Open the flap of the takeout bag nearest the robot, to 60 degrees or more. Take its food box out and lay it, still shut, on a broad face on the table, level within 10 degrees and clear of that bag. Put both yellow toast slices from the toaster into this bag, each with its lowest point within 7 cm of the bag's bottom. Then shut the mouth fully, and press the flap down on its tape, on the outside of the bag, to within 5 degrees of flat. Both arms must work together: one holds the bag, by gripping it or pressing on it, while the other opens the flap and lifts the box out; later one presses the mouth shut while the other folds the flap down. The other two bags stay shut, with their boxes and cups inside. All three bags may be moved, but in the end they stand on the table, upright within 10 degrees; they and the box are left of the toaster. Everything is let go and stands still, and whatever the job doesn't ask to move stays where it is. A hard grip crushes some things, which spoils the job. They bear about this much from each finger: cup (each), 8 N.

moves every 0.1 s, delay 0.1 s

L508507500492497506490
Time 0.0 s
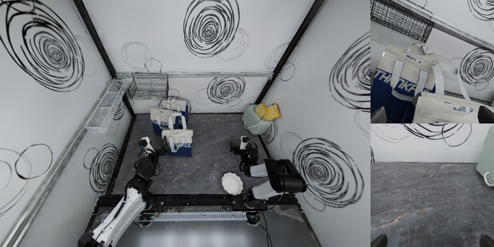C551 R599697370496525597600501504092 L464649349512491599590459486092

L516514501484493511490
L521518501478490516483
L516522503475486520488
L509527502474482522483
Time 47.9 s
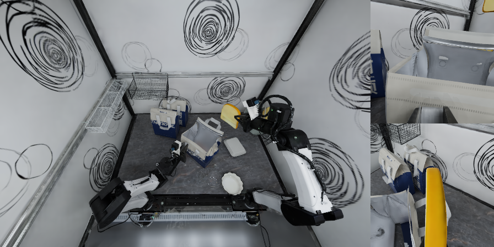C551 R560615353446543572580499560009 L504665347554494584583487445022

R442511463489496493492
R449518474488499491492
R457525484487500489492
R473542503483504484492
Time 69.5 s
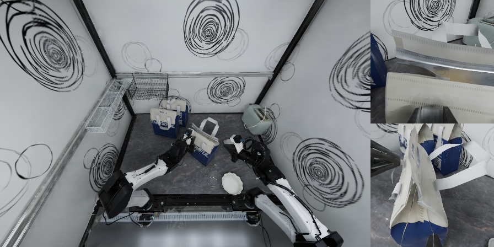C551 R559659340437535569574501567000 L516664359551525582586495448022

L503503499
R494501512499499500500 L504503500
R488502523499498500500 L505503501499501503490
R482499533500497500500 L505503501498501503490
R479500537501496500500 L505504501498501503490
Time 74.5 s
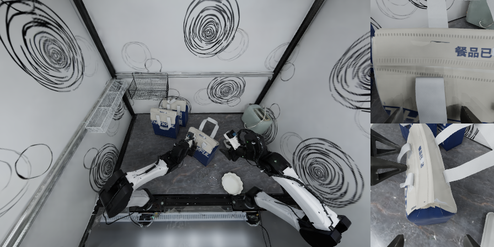C551 R558653334448560561577501564060 L514672353549539578585500447062

R486473494509490508500 L480452470509499489518
R485476497507491507500 L479457470508498490512
R485476497508491507500 L486465480507498491506
R485475496508492507500 L492471492506497491500
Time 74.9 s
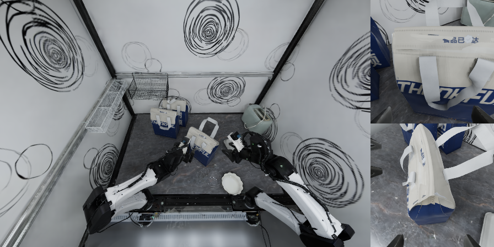C551 R558652332446559561575501566060 L508666343551536578584501445079

R488475498508493507500 L497475501505497490500
R490478500507495506500 L500475503505497490500
R493480501507497505500 L502473503506498489500
R496485501505499503500 L503471504507498488500
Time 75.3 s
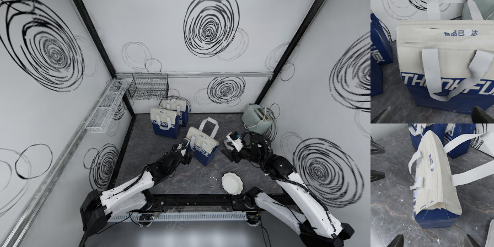C551 R555649332440554559571502570060 L506666342549538579585502447079

R499491500503500502500 L503471503507499488500
R501496500 L503472503507499489500
L503476502506500491500
R502501500 L503484502504500494500
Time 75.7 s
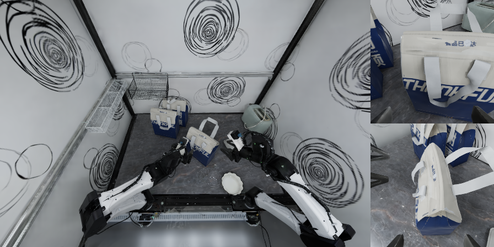C551 R554647332439551560570501571060 L506662342550532580585499448079

R501502501 L503491501502500497500
R501502501 L502495501
R501502501 L501497500
R501502501
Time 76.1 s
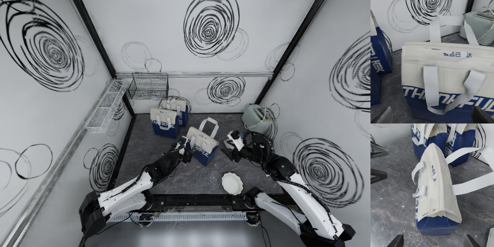C551 R554647332439551560570501571060 L507660342551528581585497448079

R501502501
R501501500
hold
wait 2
L500502500
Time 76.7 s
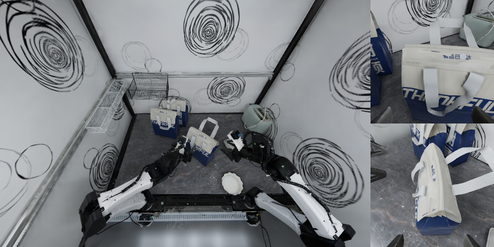C551 R554647332439551561571501571060 L507659342551527581585496448079

L500503500
L500503500
L500503500
L500503500
L500502500
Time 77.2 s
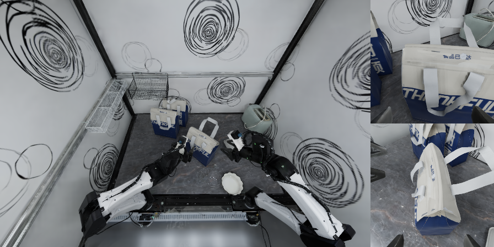C551 R555647333439551561571501570060 L507659342551528581585496448079

hold
hold
hold
hold
